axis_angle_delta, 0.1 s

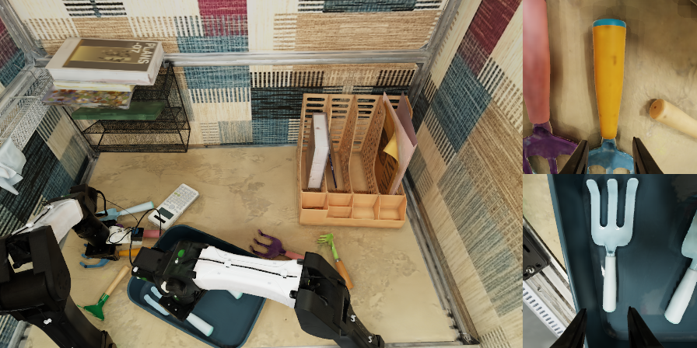R 130 127 116, 2 19 -98, 83 -55 -9, 39. L 310 369 37, 2 -11 -99, -100 -5 -2, 40. Camera -115 -55 899, 63 -1 -78, -3 -100 -1

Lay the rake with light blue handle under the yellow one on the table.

right position: -0.2 -0.1 -0.1; rotation: -0.94 -0.31 0.11 1.5; gripper: 4.0
left position: -0.8 -0.1 2.6; rotation: -0.24 0.97 -0.01 1.8; gripper: 4.0
